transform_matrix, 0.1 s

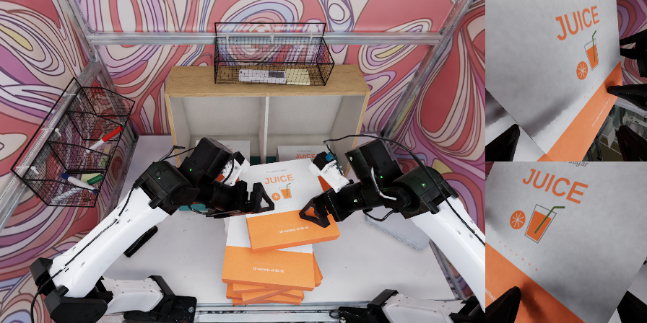R 197 -103 294, 23 54 -81, 64 -71 -30, 92. L 172 52 314, 14 -71 -69, -20 -71 68, 93. Camera -140 57 870, 63 4 -78, 6 -100 0
right matrix: 0.733 0.641 0.228 0.197 0.449 -0.708 0.544 -0.103 0.510 -0.296 -0.807 0.294; gripper: 0.092
left matrix: 0.969 -0.201 0.144 0.172 -0.042 -0.705 -0.708 0.052 0.244 0.680 -0.692 0.314; gripper: 0.093

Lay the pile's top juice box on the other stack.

right matrix: 0.666 0.726 0.171 0.216 0.452 -0.575 0.683 -0.095 0.594 -0.377 -0.711 0.316
left matrix: 0.918 -0.360 0.169 0.212 -0.078 -0.581 -0.810 0.011 0.390 0.730 -0.561 0.351; gripper: 0.092
